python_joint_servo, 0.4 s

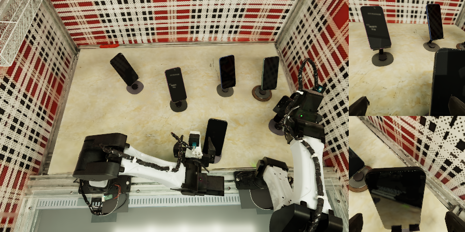R joints -20 41 34 -34 17 14, 221 -435 168, 59 -52 -62, -66 -75 0, 94. L joints -97 105 64 -40 -76 -84, 122 -48 142, 95 -16 -26, -15 -99 7, 94. Camera -143 24 829, 47 0 -88, -2 -100 -2
right.servo_j([-0.346, 0.716, 0.597, -0.588, 0.298, 0.238])
right.gripper.move(0.094)
left.servo_j([-1.692, 1.833, 1.125, -0.690, -1.320, -1.464])
left.gripper.move(0.094)

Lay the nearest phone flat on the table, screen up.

right.servo_j([-0.347, 0.716, 0.585, -0.569, 0.295, 0.234])
left.servo_j([-1.786, 2.178, 1.563, -1.111, -1.412, -1.718])
